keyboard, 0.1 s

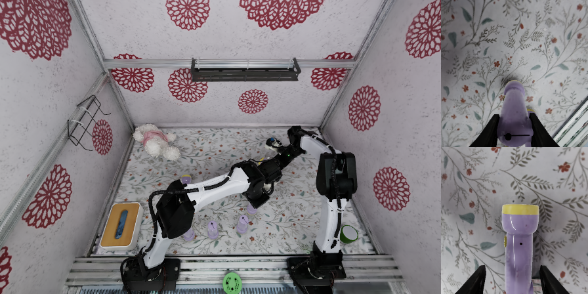R 268 830 575, -42 90 9, 66 24 72, 59. L 140 759 359, 20 97 13, 54 0 -84, 37. Camera 888, 0 77 64, 100 0 0

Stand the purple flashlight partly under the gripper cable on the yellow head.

R> f7 L> f2 x37
